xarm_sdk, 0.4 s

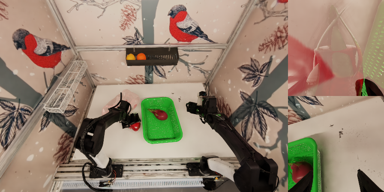R 351 -272 189, 76 10 -64, -9 -96 -25, 72. L 305 139 40, 14 -44 -89, 17 -87 46, 94. Camera -105 62 864, 64 0 -77, -2 -100 -1
right.set_servo_cartesian([351.1, -272.4, 188.7, -158.7, -46.6, -20.9])
right.set_gripper_position(650)
left.set_servo_cartesian([305.1, 139.0, 40.0, 152.6, -2.3, 12.5])
left.set_gripper_position(845)

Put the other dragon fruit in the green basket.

right.set_servo_cartesian([351.0, -272.6, 188.6, -158.9, -46.5, -20.8])
right.set_gripper_position(647)
left.set_servo_cartesian([303.8, 139.5, 39.5, 153.2, -2.2, 12.5])
left.set_gripper_position(800)
